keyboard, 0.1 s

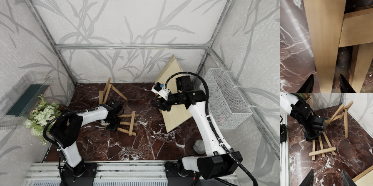R 80 554 399, -77 57 29, 35 0 94, 45. L -174 856 380, 10 99 -2, 27 -1 96, 44. Camera 880, 0 77 64, 100 0 0

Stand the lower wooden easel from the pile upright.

L> x3
